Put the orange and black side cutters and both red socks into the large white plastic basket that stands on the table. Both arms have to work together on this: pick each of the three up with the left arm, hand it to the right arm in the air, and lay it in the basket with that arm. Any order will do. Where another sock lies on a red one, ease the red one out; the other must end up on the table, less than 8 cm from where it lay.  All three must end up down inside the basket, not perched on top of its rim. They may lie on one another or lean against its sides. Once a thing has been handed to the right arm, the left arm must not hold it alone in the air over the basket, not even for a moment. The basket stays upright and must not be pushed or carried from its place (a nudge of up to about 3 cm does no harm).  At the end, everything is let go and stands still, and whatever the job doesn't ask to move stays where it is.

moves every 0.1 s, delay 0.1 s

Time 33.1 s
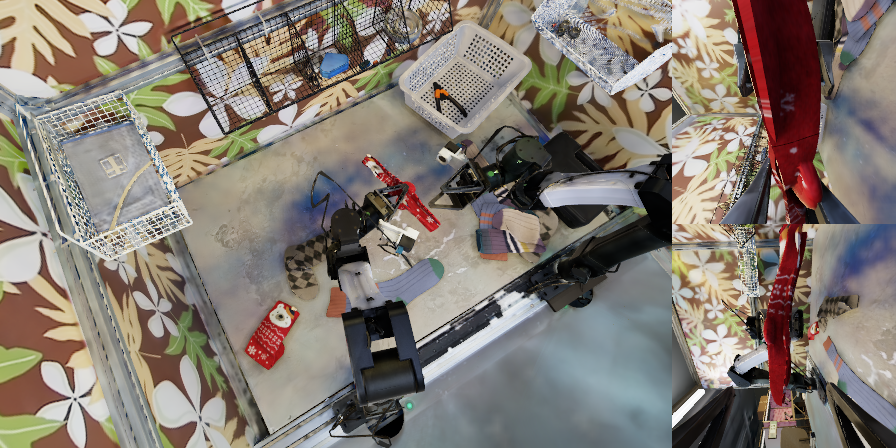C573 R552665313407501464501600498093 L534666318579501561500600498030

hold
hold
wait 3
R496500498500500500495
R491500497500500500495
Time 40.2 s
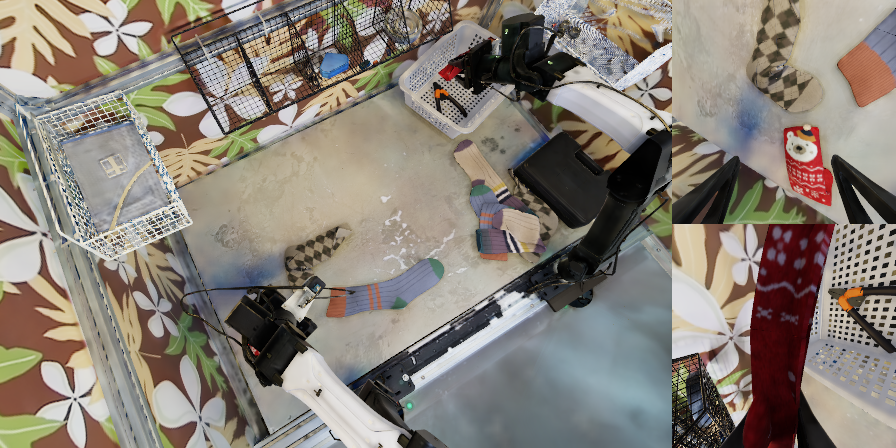C573 R570665409457563565541578452026 L461693251492596529575524439095

R512531532493520479490 L481526460470491490500
R514528519493516482490 L487518469477493492500
R517526502492511486490 L495505481487497496500
R514519497494508490490 L499497489493499497500
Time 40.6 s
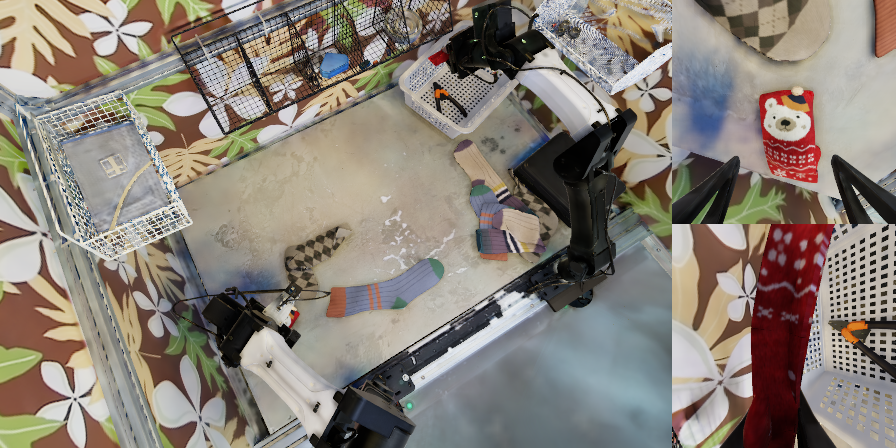C573 R569670420475568569544571445026 L455702241499600502582502443095

R512516493494506492490 L502494495497500498500
R508512495496505494490 L503494498
R505510497498504496490 L503495499
R504512497497503496490 L503495500
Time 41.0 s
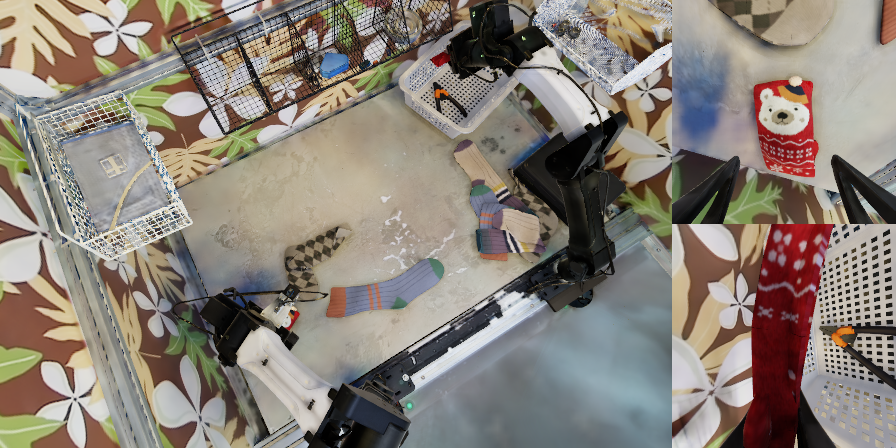C573 R572671419480571567545568442026 L455701240499600500582501443095

R503512497497503496490 L502496500
R502507498499502498490 L502497500
R502503499 L502499500
hold
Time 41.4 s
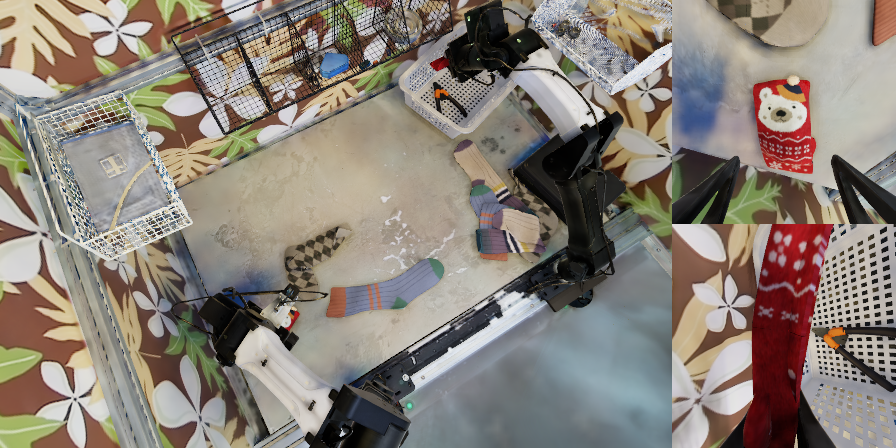C573 R572677418485575565546563438026 L455700240500600499583500444095

R500490502
R499485503503500502490
R499485502503500502490
R499487501503500502490
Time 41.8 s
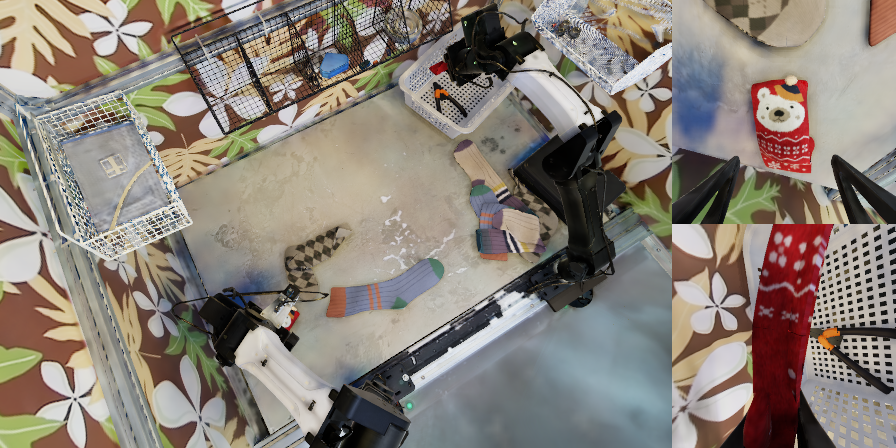C573 R572675419484574566546565439026 L455700240500600499583499444095

R500497500
R501498499
R501495499
R500494499
